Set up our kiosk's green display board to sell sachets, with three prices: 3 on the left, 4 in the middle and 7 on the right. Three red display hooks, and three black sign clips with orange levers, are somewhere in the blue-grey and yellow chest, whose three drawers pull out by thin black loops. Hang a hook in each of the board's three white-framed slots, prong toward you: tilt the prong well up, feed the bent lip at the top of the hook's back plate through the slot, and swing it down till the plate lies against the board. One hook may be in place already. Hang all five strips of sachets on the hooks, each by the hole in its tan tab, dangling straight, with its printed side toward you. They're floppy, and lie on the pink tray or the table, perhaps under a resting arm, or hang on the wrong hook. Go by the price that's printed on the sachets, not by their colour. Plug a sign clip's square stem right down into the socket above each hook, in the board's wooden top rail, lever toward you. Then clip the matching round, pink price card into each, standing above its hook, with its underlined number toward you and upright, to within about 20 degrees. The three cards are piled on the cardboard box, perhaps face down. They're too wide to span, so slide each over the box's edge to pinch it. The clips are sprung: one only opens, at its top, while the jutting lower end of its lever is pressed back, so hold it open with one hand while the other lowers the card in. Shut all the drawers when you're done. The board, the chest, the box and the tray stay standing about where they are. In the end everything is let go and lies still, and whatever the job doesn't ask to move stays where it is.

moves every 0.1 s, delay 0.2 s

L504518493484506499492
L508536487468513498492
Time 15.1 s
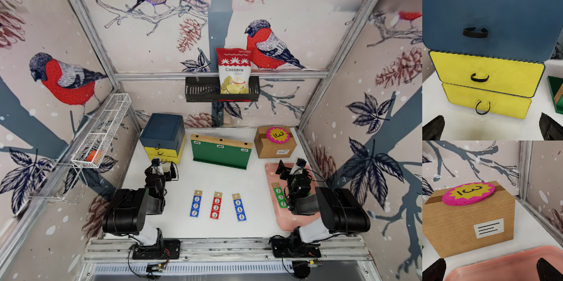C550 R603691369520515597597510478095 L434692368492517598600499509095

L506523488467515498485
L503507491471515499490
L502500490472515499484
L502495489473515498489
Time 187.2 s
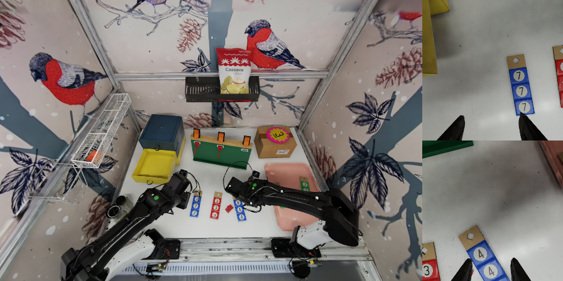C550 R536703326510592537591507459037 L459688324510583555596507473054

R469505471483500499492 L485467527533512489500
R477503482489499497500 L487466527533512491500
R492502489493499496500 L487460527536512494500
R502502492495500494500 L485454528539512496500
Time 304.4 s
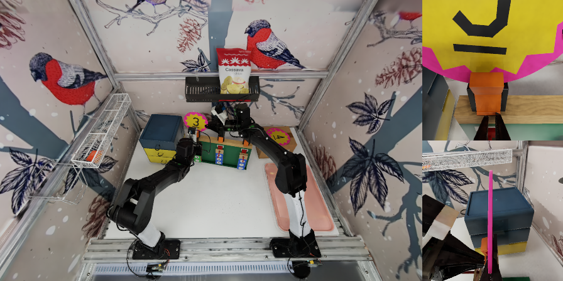C550 R491649395404520519521508597002 L480670392521529593598500478006

L499491503504499499500
L499491503504499499500
L499491503504499499500
L499491503504499499500
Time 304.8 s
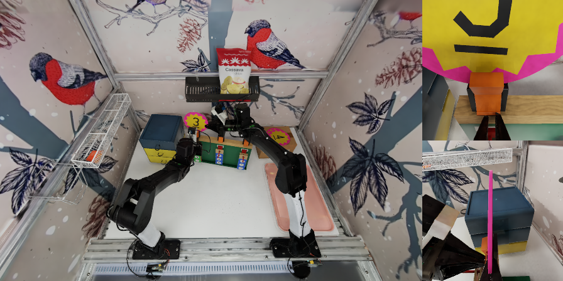C550 R491649395404521519521508597002 L480670392521529593598500478006

L497491494504499499500
L496491486503499499500
L494492477503498499500
L492493470503498499500
R500499501500500501540 L494492468503499499500
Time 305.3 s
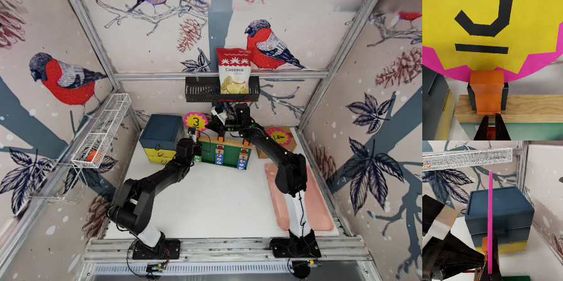C550 R491649395404521519521509597002 L479670391521529593598500478006

R500500501500500501540 L495497468
R500499501501500501529 L499503475
R499498501 L500508482
R500491500499500500500 L500510488
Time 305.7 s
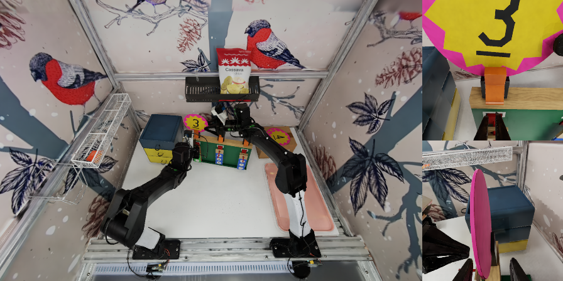C550 R491650395404521519521509597041 L477665385520524595598499480006

R501485499496501499500 L500512488
R510470504498506501500 L500512488
R518462508499510504500 L500512488
R535466510491520508514 L501509491
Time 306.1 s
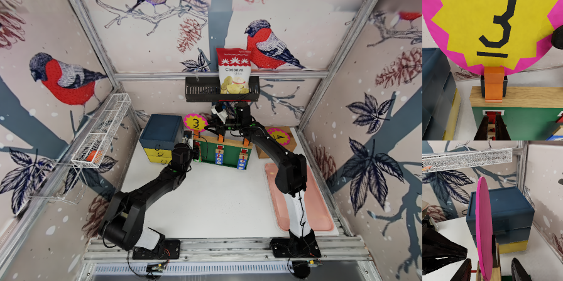C550 R491646395404521519521510597043 L477665383520523595598499480006

R551460510485528513514 L500504495
R566459506478536517530 L500502497
R572457507475540520522 L499503498
R574469505474542521528 L500503499
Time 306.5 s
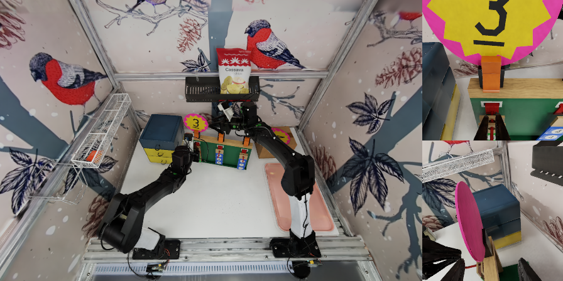C550 R501645397408523533538525589062 L477667381520525595598500479006

R574482505473542520517 L500503499
R573503504472541519510 L500502500
R573515504472540518500
R573526501470540517500
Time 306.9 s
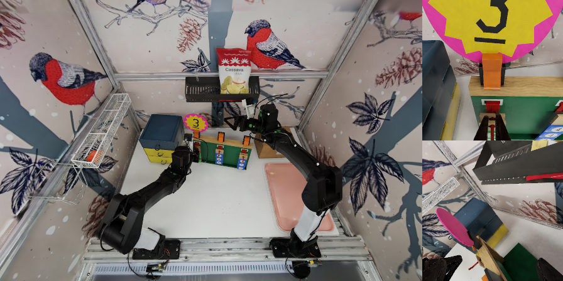C550 R523640397424524561562554557095 L477667381520526595598500480006

R573530498469540517500
R573532494469541516500
R573534491468541516500
R572532491470540515500
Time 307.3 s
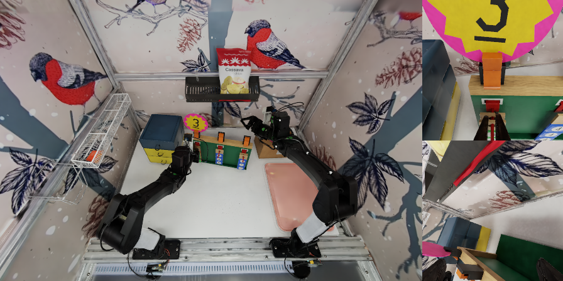C550 R545650398447537576566574510095 L477667381520526595598500480006

R571531491471540515500
R567533493473538514500
R563533495476536514500
R559539499478534513500
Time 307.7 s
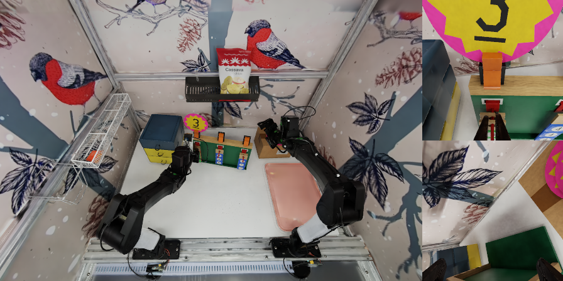C550 R570663396474559577546577456095 L477667381520526595598500480006

R556551501478533512500
R553557502478530511500
R550554504480527509500
R539540512487519506500
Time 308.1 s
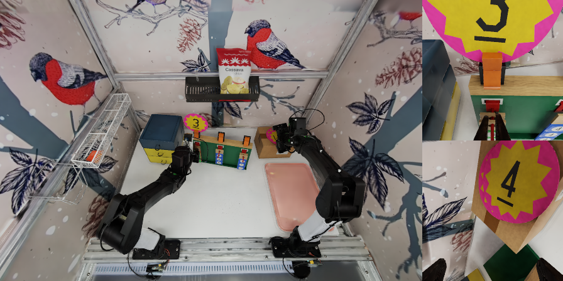C550 R586674396488572569522569431095 L477667381520526595598500480006

R528528519494513502500
R512521521497506500500
R503517521499502498500
R501509516
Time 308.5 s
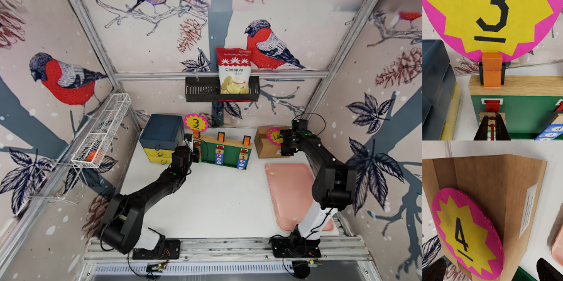C550 R598690400495582557502558418095 L477667381520526595598500480006

R500502511
R500497507502500498500
R500495507503500498500
R500496506502500498500
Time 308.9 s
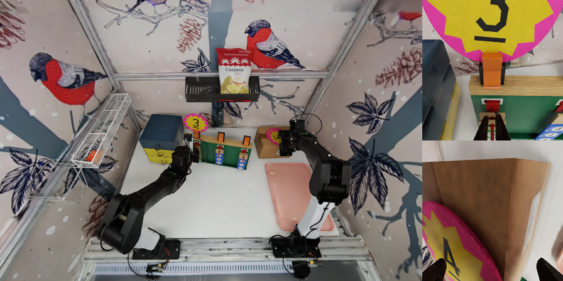C550 R599694402496583556502556417095 L477667381520526595598500480006

R500496506
R500497505
R500499503
R500502501
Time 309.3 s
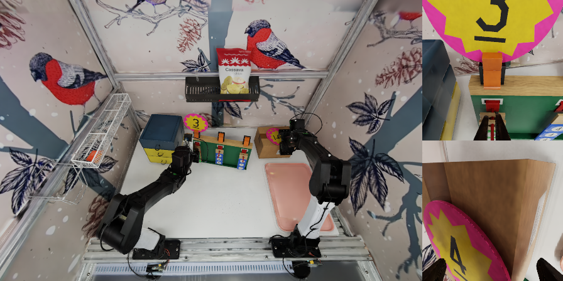C550 R599692404496582558502558418095 L477667381520526595598500480006

R500503500
R500502500
hold
hold
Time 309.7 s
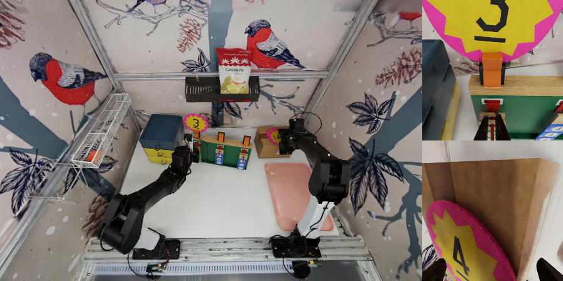C550 R599693404497582558502558418095 L477667381520526595598500480006

hold
R500504500
R501509500
R503511496
R504512492
R505511485
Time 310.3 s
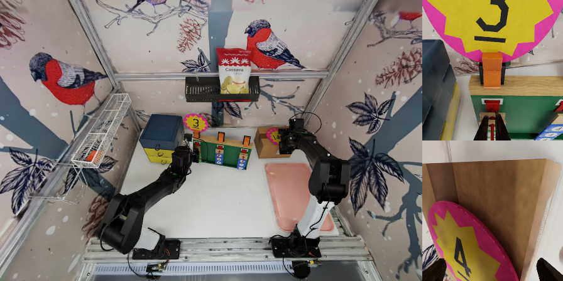C550 R599693405497581559503559419095 L477667381520526595598500480006

R506505482
R506501478
R507501472
R508500470
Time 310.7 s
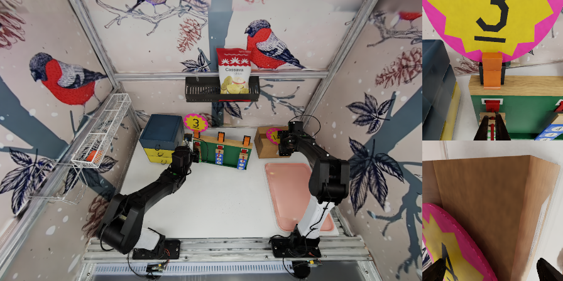C550 R599695404497580560504560420095 L477667381520526595598500480006

R507500470
R505500476
R502500482
R500494488
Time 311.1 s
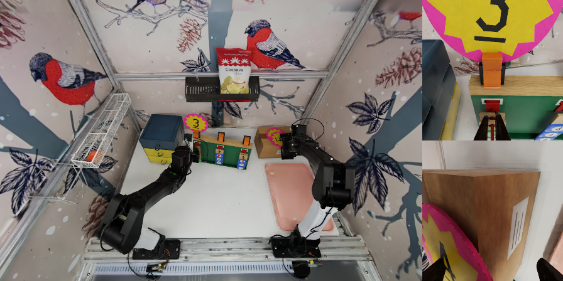C550 R601695397498580559503559420095 L477667381520526595598500480006

R500488489
R500482489
R500476490
R500477492
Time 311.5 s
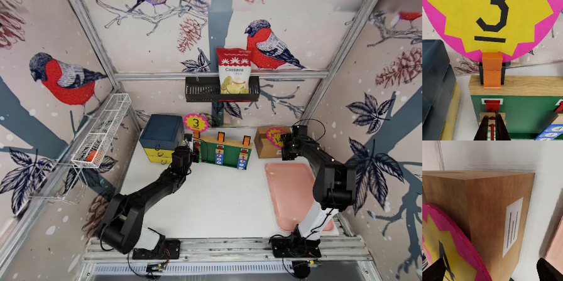C550 R601695397498581558504558419095 L477667381520526595598500480006

R500480493
R500485492
R500486492
R500485494
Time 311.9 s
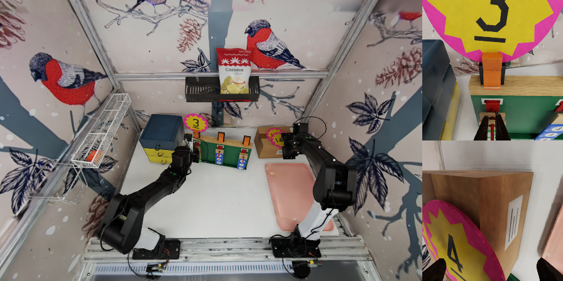C550 R601693396498582557503557418095 L477667381520526595598500480006

R501486495
R501491498
R500498499
R499502500
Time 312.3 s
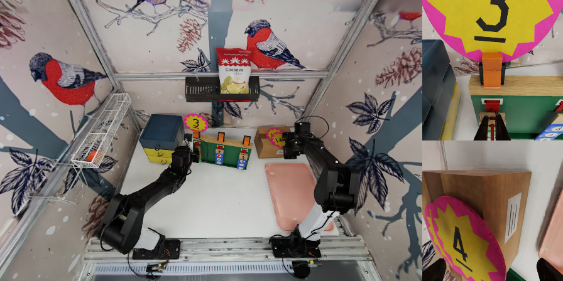C550 R601689395498582558503558418095 L477667381520526595598500480006

R499502500
R500502501
R500502501
R500502501
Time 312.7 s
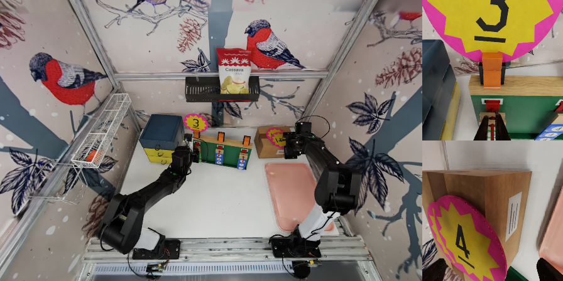C550 R601689394497581558503558419095 L477667381520526595598500480006

R500502501
R500502501
R500502501
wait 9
R500483513519496500500
R500465526538492500500
R501464517545491500500
R503457507547491500500
R503455500545492500500
R502456496543492499500
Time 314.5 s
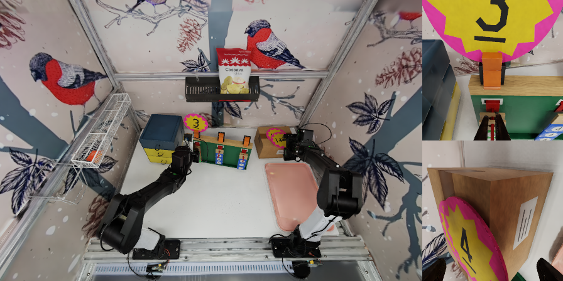C550 R602690396493567574505574433095 L477667381520526595598500480006

R501460495540493499500
R501463493538495500500
R500462494537496501493
R500464494536497501494
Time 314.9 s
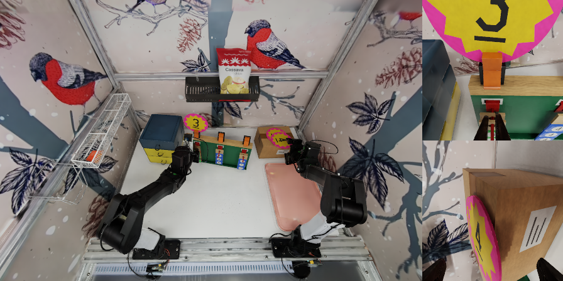C550 R604687393488537592506593463095 L477667381520526595598500480006

R499470496533498502489
R498475495531499503492
R497484497526499504485
R496494498521499505490
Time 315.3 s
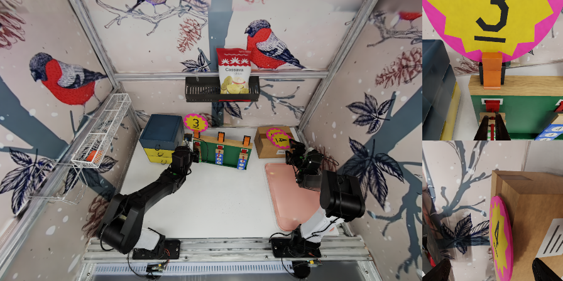C550 R605684393487514598505599486084 L477667381520526595598500480006

R495505503510499504469
R494513507502499503474
R495505506501499502485
R495498504
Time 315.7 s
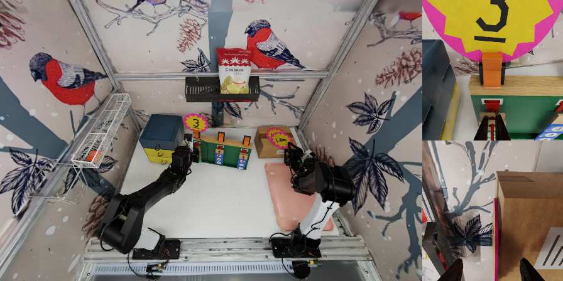C550 R605688394487502599501600498054 L477667381520526595598500480006

R496496500
R496495498
R496496498
R496496498
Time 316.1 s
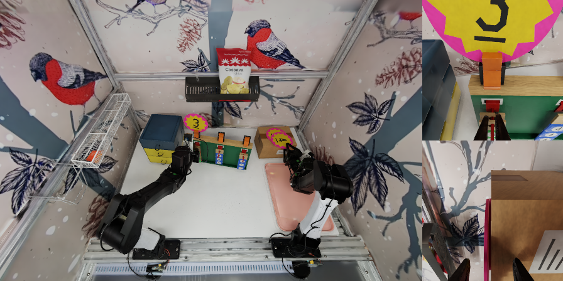C550 R605689396486502599500600498046 L477667381520526595598500480006

R497496498
R498499498
hold
R499502498
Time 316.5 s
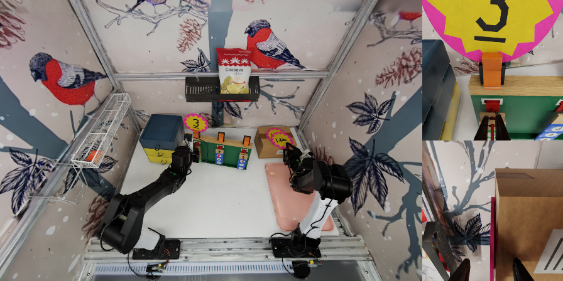C550 R604688396485500599500600500046 L477667381520526595598500480006

R500503499
R500502500
hold
hold
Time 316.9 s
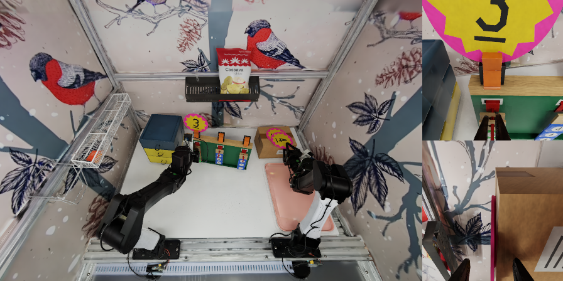C550 R604688395485500599499600500046 L477667381520526595598500480006

R501501500499501500460
R501501500499500500460
R501501500499500500474
hold
hold
